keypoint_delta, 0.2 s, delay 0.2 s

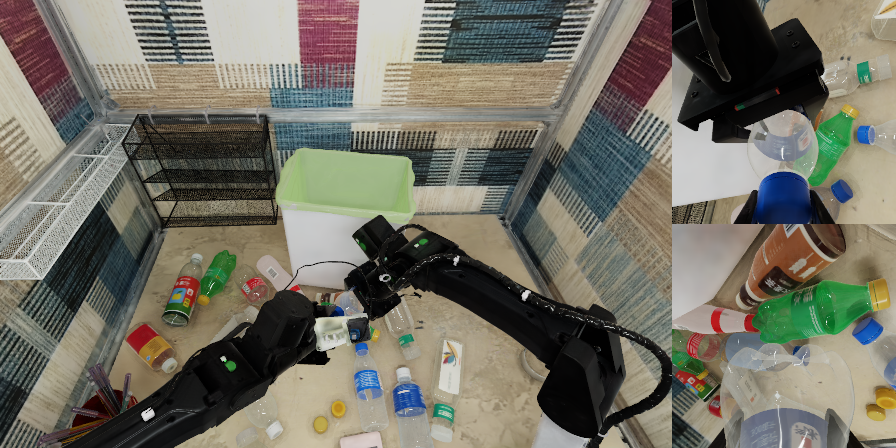R 54 631 398, -37 90 21, 57 40 -72, 51. L 0 576 328, 51 52 68, 23 68 -70, 29. Camera 804, 1 71 70, 100 -1 0

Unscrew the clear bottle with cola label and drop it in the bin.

R503500501523517469477483528 L499498502509463520499534475
